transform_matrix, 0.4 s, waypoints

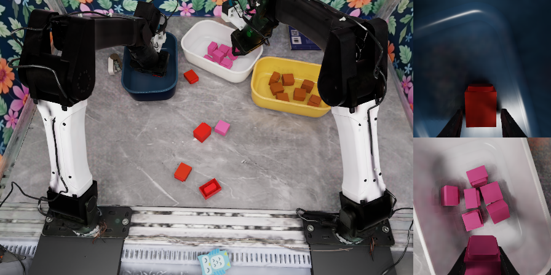R 498 -58 88, 29 30 -91, 67 -74 -3, 31. L 466 195 22, 33 -7 -94, -23 -97 0, 46. Camera -133 20 693, 48 2 -88, 3 -100 0
right matrix: 0.683 0.670 0.291 0.498 0.600 -0.742 0.300 -0.058 0.417 -0.030 -0.909 0.088; gripper: 0.031
left matrix: 0.918 -0.226 0.326 0.466 -0.214 -0.974 -0.072 0.195 0.334 -0.003 -0.943 0.022; gripper: 0.046

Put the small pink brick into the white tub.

right matrix: 0.596 0.726 0.342 0.513 0.627 -0.687 0.366 -0.049 0.501 -0.004 -0.865 0.068; gripper: 0.019
left matrix: 0.917 -0.226 0.328 0.466 -0.214 -0.974 -0.073 0.195 0.336 -0.003 -0.942 0.022; gripper: 0.047
